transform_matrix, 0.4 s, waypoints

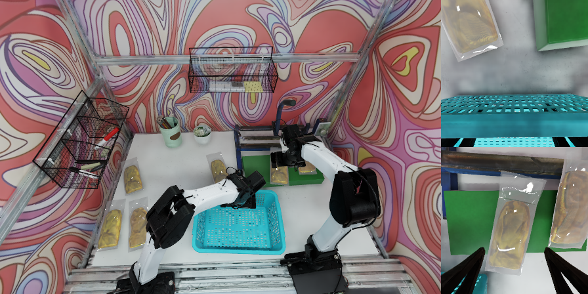R 373 -296 124, 36 -5 -93, -10 -100 2, 92. L 253 -66 59, 33 -5 -94, -18 -98 0, 92. Camera -142 52 880, 65 -8 -75, -13 -99 -1
right matrix: 0.927 -0.096 0.363 0.373 -0.082 -0.995 -0.054 -0.296 0.367 0.021 -0.930 0.124; gripper: 0.092
left matrix: 0.929 -0.176 0.326 0.253 -0.168 -0.984 -0.054 -0.066 0.330 -0.004 -0.944 0.059; gripper: 0.092

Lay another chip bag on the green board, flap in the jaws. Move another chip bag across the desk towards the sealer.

right matrix: 0.917 -0.161 0.365 0.377 -0.149 -0.987 -0.063 -0.292 0.370 0.004 -0.929 0.120
left matrix: 0.928 -0.171 0.331 0.244 -0.163 -0.985 -0.051 -0.064 0.335 -0.007 -0.942 0.078
